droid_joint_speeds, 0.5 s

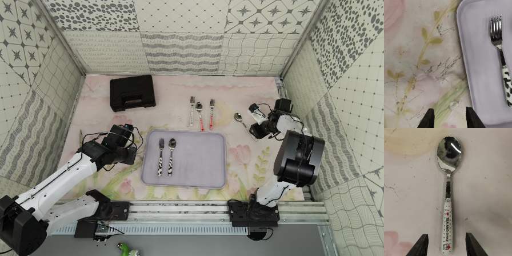R joints -17 98 60 -33 -20 -47, 362 -351 59, 36 24 -90, 55 -83 0, 41. L joints -30 60 40 -47 -8 -15, 215 210 108, 40 -9 -91, -22 -98 0, 33. Camera -113 -36 929, 48 -2 -88, 0 -100 2

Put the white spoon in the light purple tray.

[0.05, 0.14, -0.03, 0.18, 0.02, 0.06, 0.54, 0.00, 0.00, 0.01, 0.00, 0.00, 0.00, 0.62]
